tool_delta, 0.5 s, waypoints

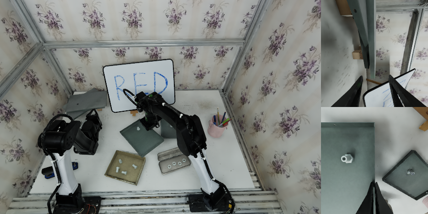R -52 768 506, -5 100 8, 77 -1 64, 2. L -390 769 606, -20 8 98, -1 -100 7, 50. Camera 863, 0 76 65, 100 0 0

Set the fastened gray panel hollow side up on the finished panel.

R468509458493507553498 L500500500500500500501
